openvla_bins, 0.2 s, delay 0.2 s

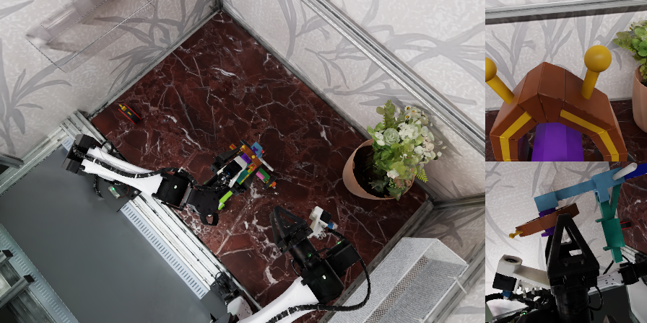R 85 132 800, -55 -78 31, -13 45 88, 46. L 14 -6 851, 71 -65 27, 69 72 -7, 67. Camera 1166, 0 -21 -98

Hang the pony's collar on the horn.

128 128 128 128 128 128 124 128 129 131 128 128 128 71
